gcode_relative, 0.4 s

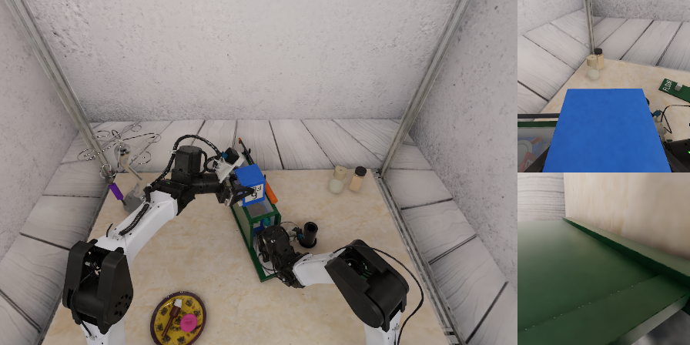R 424 -38 47, 82 29 -50, -47 -17 -87, 0. L 468 14 261, 33 -89 -32, -94 -35 -1, 70. Camera -75 5 863, 69 -4 -72, -4 -100 2

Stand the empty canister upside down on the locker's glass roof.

T1 G91 G1 X0.8 Y0.3 Z0.7 A0.0 B-0.2 C-0.4 S0.0
T2 G91 G1 X0.1 Y-0.7 Z-11.7 A0.0 B-0.1 C-0.1 S29.1
